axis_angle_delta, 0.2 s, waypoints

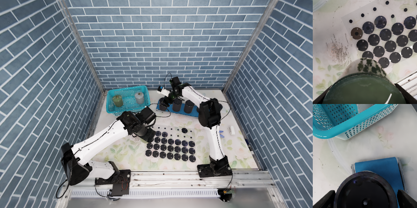R 491 -42 116, 24 54 -81, 90 -43 -2, 83. L 181 100 201, 25 -17 -95, -58 -82 -1, 78. Camera -154 53 883, 63 -3 -78, -6 -100 -1

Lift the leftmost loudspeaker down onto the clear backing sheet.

right position: 0.0 0.0 0.0; gripper: 5.8
left position: 0.0 0.0 0.0; rotation: 0.99 -0.12 0.10 0.1; gripper: 6.6
